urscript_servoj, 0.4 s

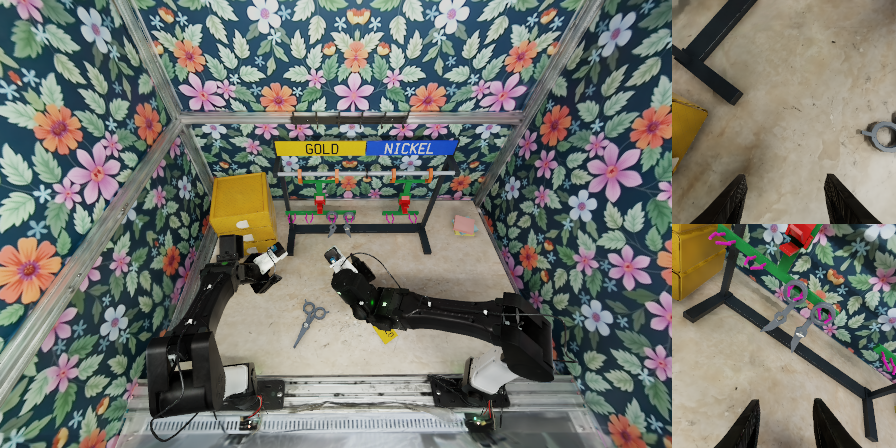R joints 65 92 62 -2 50 -4, 300 27 208, 92 16 -36, 33 -82 48, 39. L joints 6 76 49 -34 29 54, 314 256 123, 46 -43 -77, -79 -60 -14, 52. Camera -117 68 886, 63 -1 -77, -1 -100 0
servoj([1.1346, 1.6135, 1.0781, -0.0375, 0.8707, -0.0682]) # right
rq_move(144) # right
servoj([0.1002, 1.3178, 0.8538, -0.5994, 0.5119, 0.9385]) # left
rq_move(105) # left

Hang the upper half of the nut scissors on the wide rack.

servoj([1.0662, 1.7730, 1.3789, -0.1762, 0.8565, 0.1699]) # right
rq_move(140) # right
servoj([0.0464, 1.3948, 0.8885, -0.7412, 0.5753, 1.1686]) # left
rq_move(102) # left
